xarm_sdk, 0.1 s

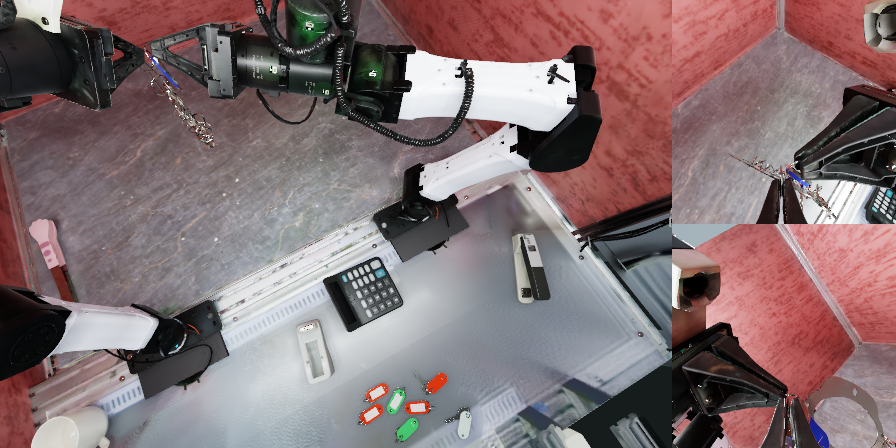R 213 10 437, 53 84 13, 72 -36 -60, 2. L 215 45 445, 49 -57 -66, -76 -65 0, 2. Camera -142 -30 714, 27 -12 -95, -47 -88 -2
right.set_servo_cartesian([213.1, 9.6, 437.5, -77.7, -52.0, -41.8])
right.set_gripper_position(16)
left.set_servo_cartesian([215.0, 45.0, 445.4, 179.9, -48.8, -49.6])
left.set_gripper_position(14)

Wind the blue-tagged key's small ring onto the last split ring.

right.set_servo_cartesian([213.6, 10.4, 435.9, -77.9, -52.0, -41.7])
right.set_gripper_position(0)
left.set_servo_cartesian([215.2, 45.1, 445.6, 179.9, -48.8, -49.6])
left.set_gripper_position(0)
